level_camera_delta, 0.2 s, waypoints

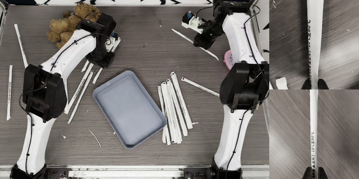R 256 777 463, -22 97 14, 60 2 80, 7. L -130 821 385, 0 100 -1, 89 0 -45, 7. Camera 843, 0 95 32, 100 0 0

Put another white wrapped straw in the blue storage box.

R500500499499500500499 L518457490499499500499
